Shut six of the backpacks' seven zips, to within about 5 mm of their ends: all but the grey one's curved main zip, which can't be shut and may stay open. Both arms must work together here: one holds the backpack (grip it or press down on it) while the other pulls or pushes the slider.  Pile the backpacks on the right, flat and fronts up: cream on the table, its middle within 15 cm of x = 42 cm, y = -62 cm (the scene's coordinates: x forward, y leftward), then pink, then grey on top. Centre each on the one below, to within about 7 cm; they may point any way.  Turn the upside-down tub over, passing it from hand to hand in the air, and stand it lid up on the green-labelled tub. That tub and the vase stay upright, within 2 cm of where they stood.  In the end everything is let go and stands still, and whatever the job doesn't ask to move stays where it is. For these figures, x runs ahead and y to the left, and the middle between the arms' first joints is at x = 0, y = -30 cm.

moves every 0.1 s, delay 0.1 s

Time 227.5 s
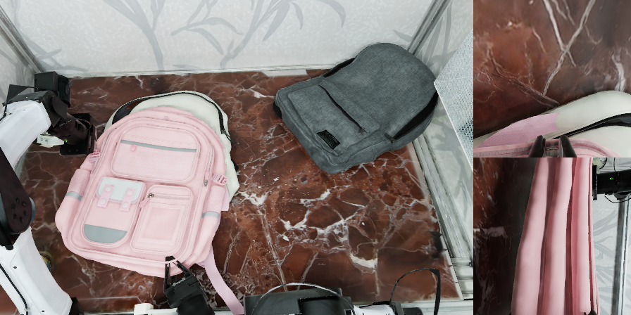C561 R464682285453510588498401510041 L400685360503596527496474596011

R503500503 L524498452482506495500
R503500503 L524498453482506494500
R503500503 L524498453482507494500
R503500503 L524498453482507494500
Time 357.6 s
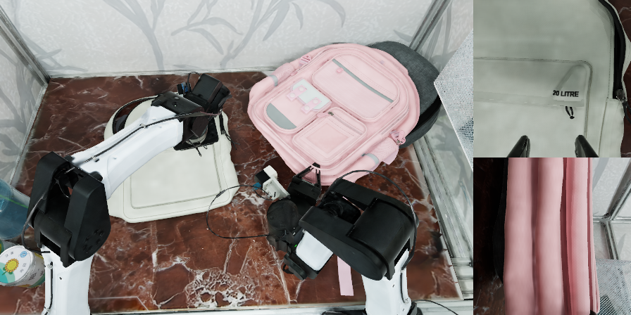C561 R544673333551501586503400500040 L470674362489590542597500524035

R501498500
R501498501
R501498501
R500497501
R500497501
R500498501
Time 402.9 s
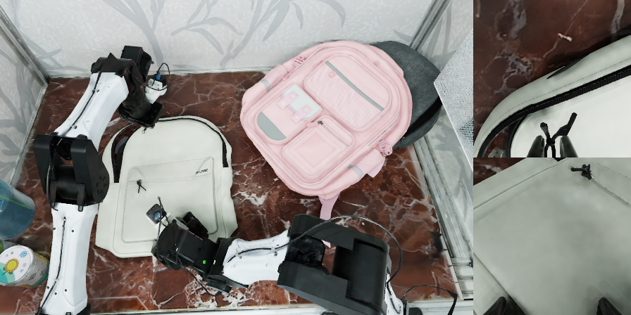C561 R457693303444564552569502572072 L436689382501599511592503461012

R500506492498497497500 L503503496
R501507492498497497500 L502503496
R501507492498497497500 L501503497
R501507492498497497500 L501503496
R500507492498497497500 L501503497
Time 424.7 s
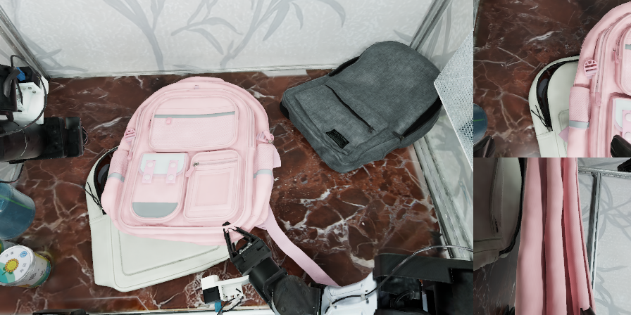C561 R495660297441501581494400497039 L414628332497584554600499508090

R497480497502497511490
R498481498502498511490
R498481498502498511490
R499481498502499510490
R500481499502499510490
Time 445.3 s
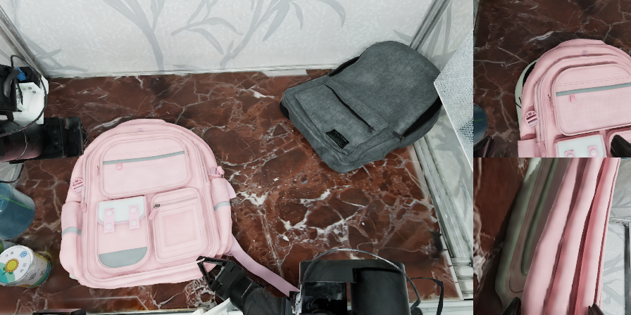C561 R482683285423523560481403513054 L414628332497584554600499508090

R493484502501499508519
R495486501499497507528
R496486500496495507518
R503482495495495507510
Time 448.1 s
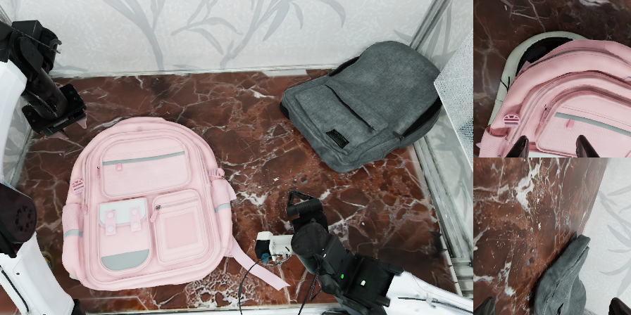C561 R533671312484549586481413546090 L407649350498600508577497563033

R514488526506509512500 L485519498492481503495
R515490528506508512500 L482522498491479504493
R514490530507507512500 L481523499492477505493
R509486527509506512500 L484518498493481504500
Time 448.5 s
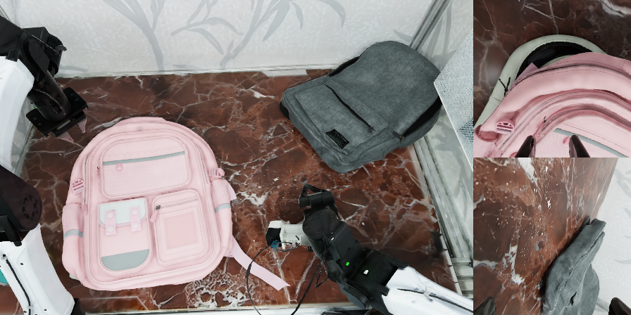C561 R543676317494554584485416552090 L403656352496600502564501577023

R512487526510506511500 L482521496492479505494
R515486527511506511500 L480521498493477506494
R513484526511505511500 L483516497494482506500
R517484525512506510500 L481520496493480507494
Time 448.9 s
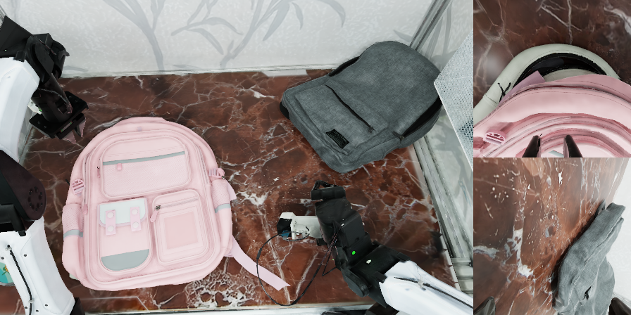C561 R552681320501557582490418557090 L400662353495600497549506587017

R519484526512505510500 L480521496493478507494
R514482524513504510500 L482518496494482507500
R519483523513505509500 L480521495494480507500
R518482522514504508500 L480521494495479508500
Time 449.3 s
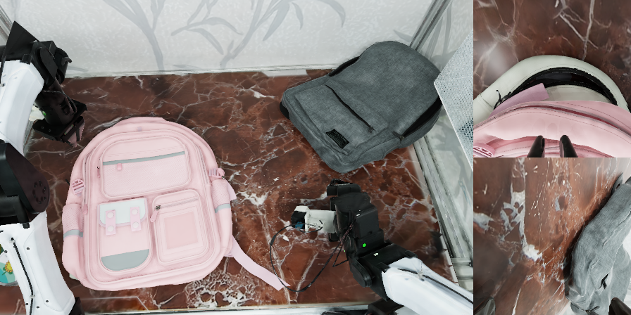C561 R558684322504559581494419559090 L396668353492599492534510594012

R517481521514505508500 L482518493496481508500
R516480520514504507500 L483520492495483507494
R514478520515503506500 L485518491495486507494
R515478519515504506500 L486518491495487506500
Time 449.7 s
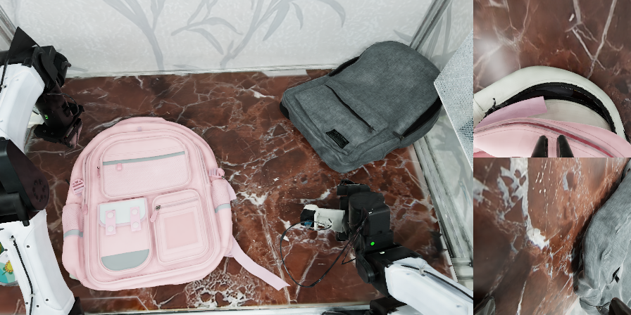C561 R566687323507560580499420560090 L393671354490599492518510598002

R514479518515504505500 L487517490494489506505
R511480516514503504500 L488515490494490505505
R507481515513502504500 L489512490494493505500
R507482514512502503500 L490511489494494504496
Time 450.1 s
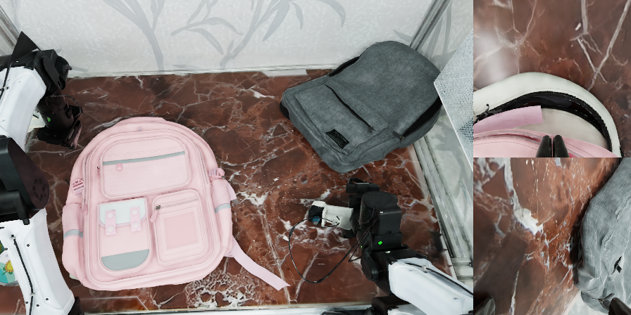C561 R569687324508557582502418557090 L392674354488599492510510599002

R507483513511503503500 L490510488494495504500
R509484512511503503500 L491511488493495504500
R510485510510503503500 L490510488493495504500
R511485510510504502500 L491510488493495504500
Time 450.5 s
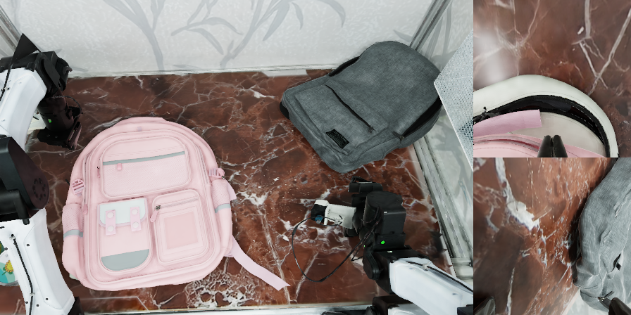C561 R571687325508556582504417556090 L391675354487599491507510599000

R508485510509503502500 L491509488494496504500
R506485510509503502500 L491508488494497503500
R505485509509503502500 L492507488494497503500
R504485509509503502500 L492504489494497503500
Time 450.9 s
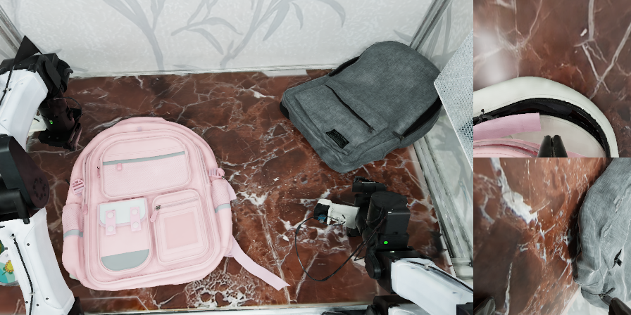C561 R572687325508556582504417556090 L391676354487599491505510599000

R504485509509503502500 L493504488494498503500
R504485509509503502500 L493504488494498503500
R504486509509502502500 L494504489494498502500
R503486510509502501500 L496504490494499502500
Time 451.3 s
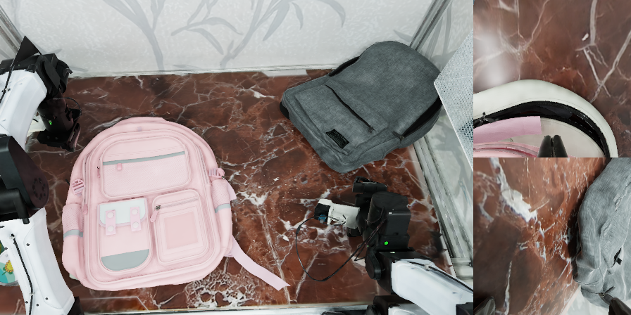C561 R573687325509555583505417555090 L390676353486598489503511599000

R501486510508501501500 L498503492495500501500
R499486509507501501500 L500501495
R499488507506501501500 L501498499
R500491505504500501500 L501498500
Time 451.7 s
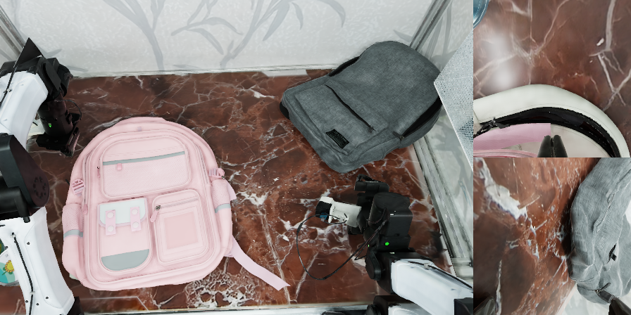C561 R573685326509552585507415552090 L389678350485598485503516599000

R501493504503501500500 L501498501
R500495502 L501498502
R499497502 L501498502
R501498501 L501498502
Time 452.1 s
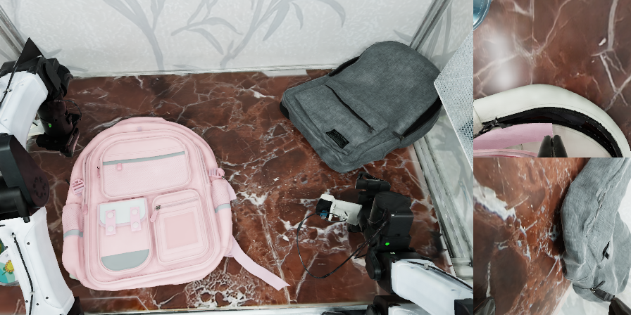C561 R573684327509550586507413549090 L389678350485598484503516599000

L501498502
L501498502
L501498502
L501499502
hold
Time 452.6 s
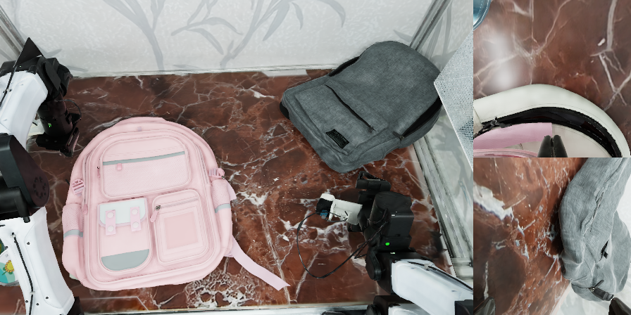C561 R573684327510550586507413549090 L389677350485598485503516599000

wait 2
R499500502 L498503501
R498500503 L497506501499500500500
R496501505501499500500 L493513501498499500500
R493503507502499500500 L489521501496499500500
R491503510504500500500 L485528500495499500500
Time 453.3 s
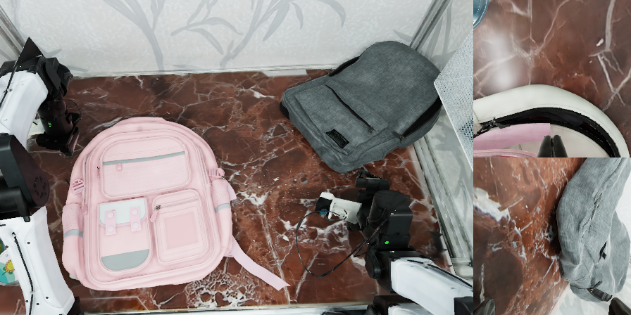C561 R573684328509550586507413549090 L388679351485597484503517599000

R489501513506500500500 L482530500494499500500
R491497516507501500500 L481527500495500500500
R493494517509502500500 L481524501497500500500
R496495515508502500500 L483521500497500500500
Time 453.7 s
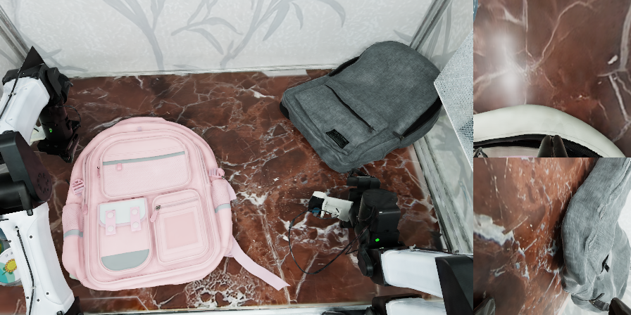C561 R569686331509548588505412547090 L384687350487596477502523597000

R498496513507501501500 L485519501
R500497510505501501500 L488517501498500500500
R500497508505501501500 L491516501
R500498508504501500500 L493514501
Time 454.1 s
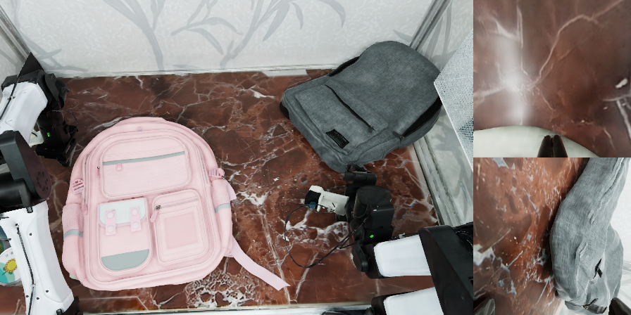C561 R568686335510543590506410543090 L381691350487596475502525597000

R501499506504501500500 L494513501
R500499506504500500500 L495514500499500500500
R500500506503500500500 L495516499
R500500505 L495516498
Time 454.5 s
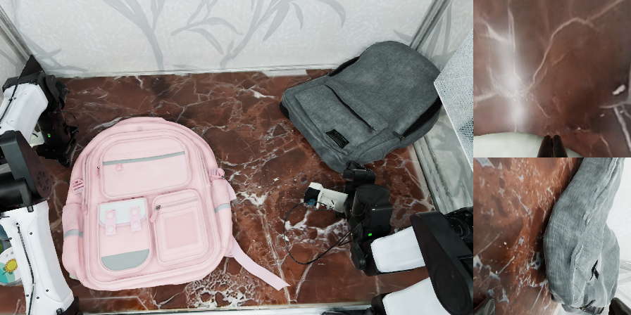C561 R568686337510541591506409540090 L380693350487596475502525597000

R501500504 L495515498
R501501502 L496513498
R501502500 L497512497
R500503500 L497512496
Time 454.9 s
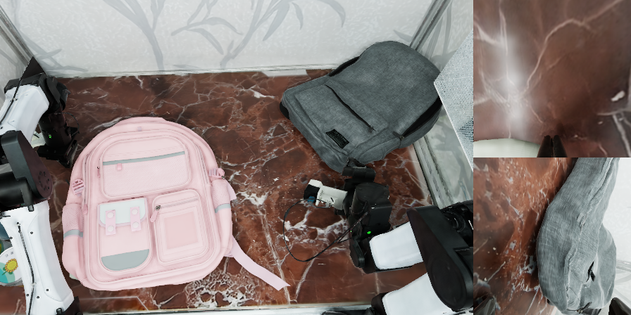C561 R568686338510539591506408539090 L380694351487596476502524597000

R500503499 L497511496
R501503499 L497511496
R501503499 L497511495
R500502499 L497509496
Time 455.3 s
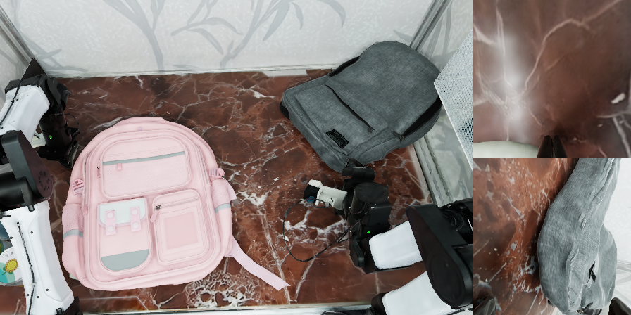C561 R568686338510539591506408539090 L380696351488596475502525597000

L498505497
L498504498
L498504498
R501502498 L498504498
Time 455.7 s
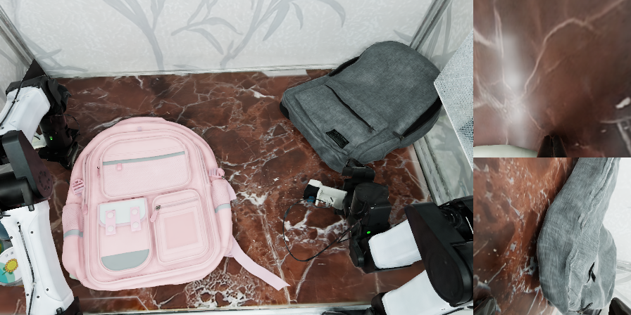C561 R568686338510539592506408539090 L380696351488596475502525597000

R500502498 L498504498
R500502498 L498504498
R500502498 L498504498
R501502498 L498504498
L498504498
L498504498
L498504498
L498504498
R500501501501500500500 L498503494498500499500
R500500503 L498502490497500499500
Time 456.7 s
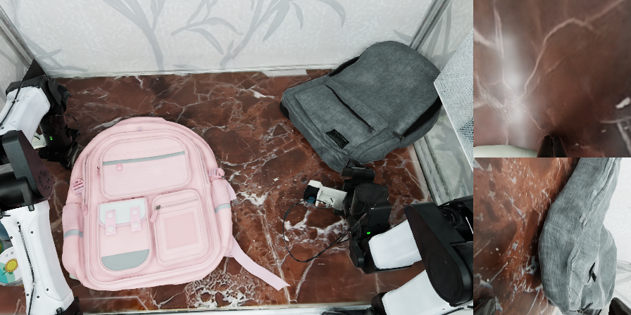C561 R568686338510539592506408539090 L380696351488596475503525597000

R500500506 L498500480493500498500
R501500509501500500500 L498497471490500498500
R501500514 L501497466489500497500
R502500517502500500500 L504497463488499496500
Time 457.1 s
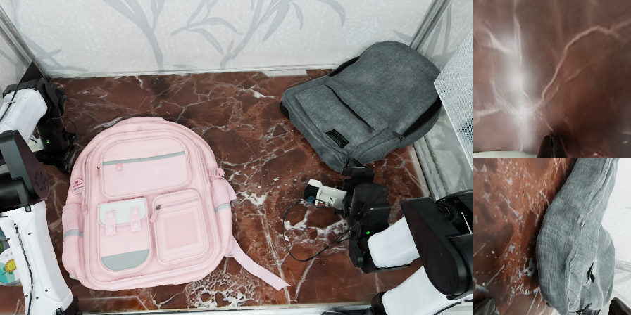C561 R568686340510537592506407537090 L378696345488594469503531595000

R502500518 L509499469490499496500
R501501517 L513500476492499495500
R501501517501499500500 L519500486496499495500
R500500500500500500500 L500500500500500500500
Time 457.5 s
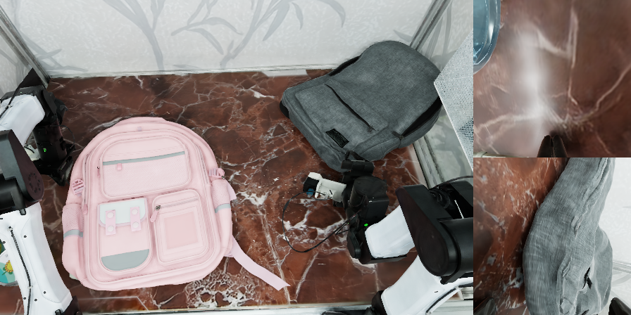C561 R569686344511535593506406535090 L379696338489592463503538592000

R500500500 L500500500
R500501498 L499500506
L499500506
L499500506
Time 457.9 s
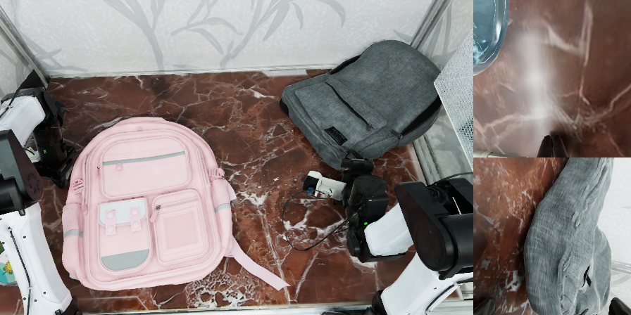C561 R569686344511535593506406534090 L379696337489591461504540592000

R500500502 L500499506502500499500
R500501503 L501498506502499498500
R501501506500500500500 L504497506503499497500
R501502510 L509495506503499495500
R500502514500499501500 L514496505503499494500
R501502516 L517496505503498493500
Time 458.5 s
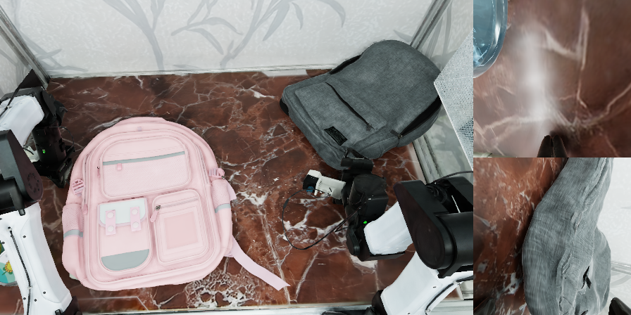C561 R569686346510534593506406534090 L378696337489591461504539592000

R502502518 L521496505504498493500
R503502518 L524496505504497492500
R503502518 L528496505504497491500
R504502521 L531496504504496490500
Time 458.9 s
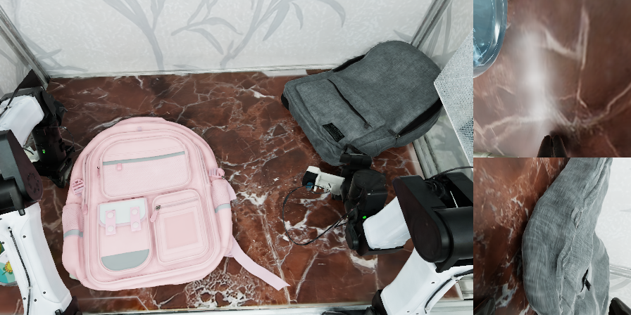C561 R568686348508534594506406534090 L379696337490592461504539592000

R505502525 L536496505505496490500
R506502528 L541496505506496489500
R500500500500500500500 L500500500500500500500
L500500500
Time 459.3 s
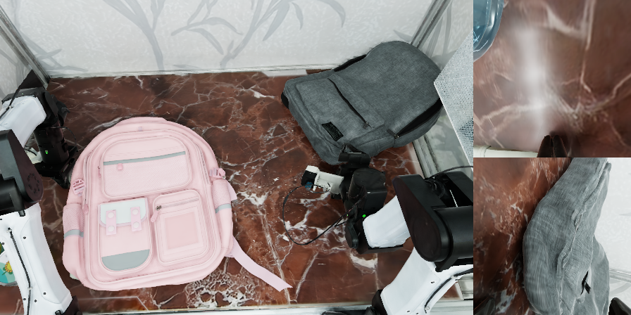C561 R567686348506534594506406534090 L381696337492592462503538592000

R503500499
R503500501 L503500501
R503501501 L503500501
L505499502501500499500
R502500501 L507498502501500498500
L510496502502500496500
L513494502502499495500
L517494503503499494500
L521494503503498493500
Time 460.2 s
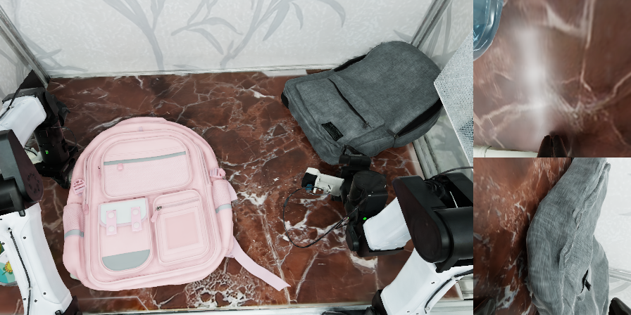C561 R567686348507534594506406534090 L381696337492592462504539592000

L525494503503498492500
L527494502504497491500
L531495503504497490500
L536495503504496489500
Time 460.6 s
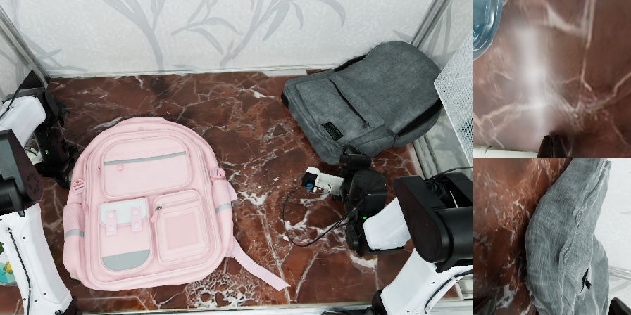C561 R568686348507534594506406534090 L382696336492592462503538592000

L541495504504496487500
L546495504505496486500
L550495505505496485500
L553495506506496485500
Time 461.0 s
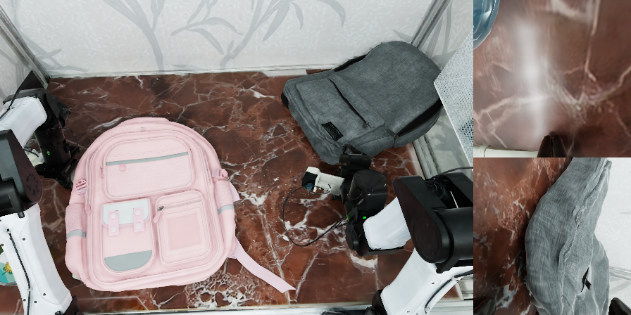C561 R568686348507534594506406534090 L385696336495593464503537593000

L554495507506496485500
L554494507507496485500
L555494508507496486500
L555494508508496487500
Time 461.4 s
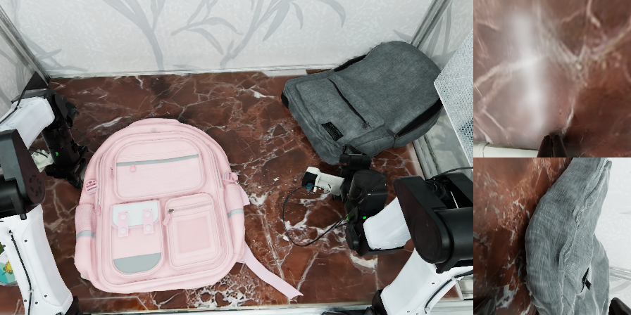C561 R568686348507534594506406534090 L392696337500594466503534594000

L555494509508497487500
L555494509508497487500
L554494509508497487500
L553494508508497487500
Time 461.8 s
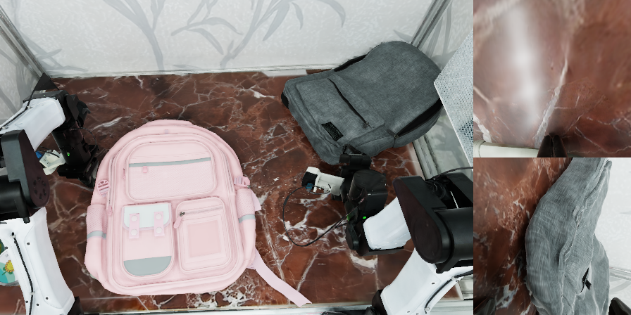C561 R568686348507534594506406534090 L400696338502595470504530595000

L547494507507497488500
L545494507506497488500
L542493506505497488500
L541493505505498488500
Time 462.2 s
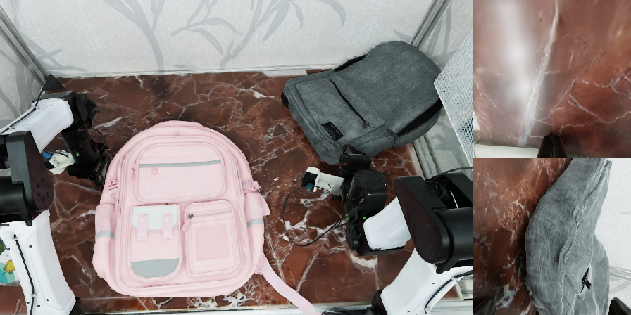C561 R568686348508534594506406534090 L405697339504596474503526596000

L541493505505498488500
L539493504505498489500
L539493504504499489500
L539493504504499489500
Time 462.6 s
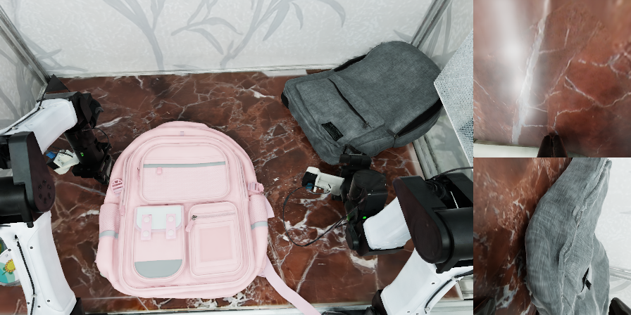C561 R568686348508534594506406534090 L408697339505597476502524597000

L538493503504499489500
L535493503503499489500
L533493502503499489500
L531493502502499489500
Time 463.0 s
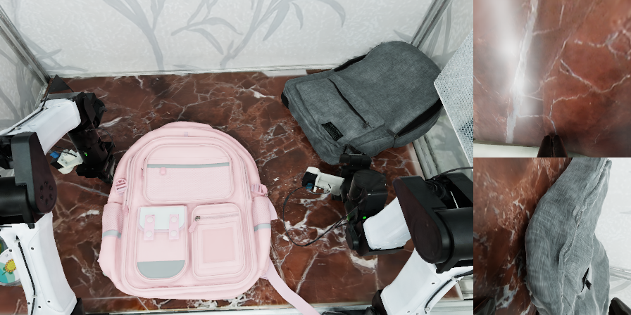C561 R568686348508534594506406534090 L410697340506597477502523597000

L530493501502499489500
L530493501502499489500
L530493502502499489500
L528494501502500490500
